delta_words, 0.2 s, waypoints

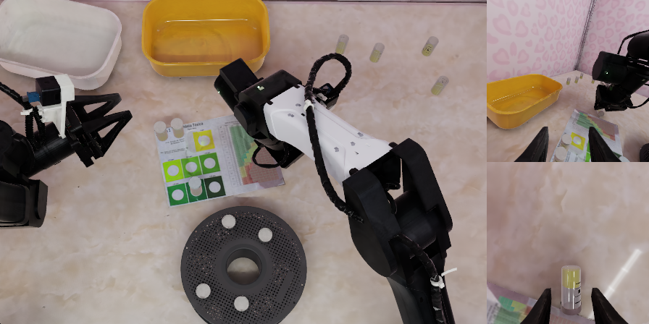R 104 845 391, 33 91 23, 58 -1 -81, 41. L -185 727 393, 84 -3 53, 51 -23 -83, 42. Camera 877, 2 92 38, 100 -2 0

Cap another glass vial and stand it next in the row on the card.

R right 3 up 24 away 1 tipleft 1 open 1 L right 0
